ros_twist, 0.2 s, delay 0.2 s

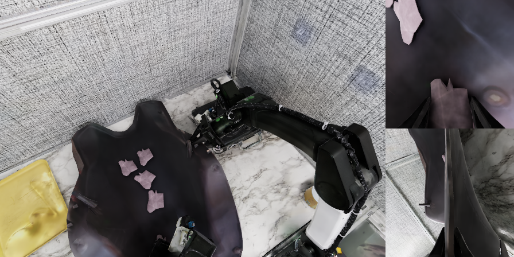R 414 -148 179, 16 87 -47, -47 -35 -81, 11. L 219 59 58, 53 10 -84, -67 -56 -49, 50. Camera 152 -2 752, 46 -27 -85, -51 -86 -1

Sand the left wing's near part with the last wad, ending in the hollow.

right_twist: {linear: {x: 0.000, y: 0.000, z: 0.000}, angular: {x: 0.00, y: 0.00, z: 0.00}}
right_gripper: {position: 0.001}
left_twist: {linear: {x: 0.010, y: 0.066, z: 0.106}, angular: {x: 0.26, y: -0.20, z: -0.25}}
left_gripper: {position: 0.011}
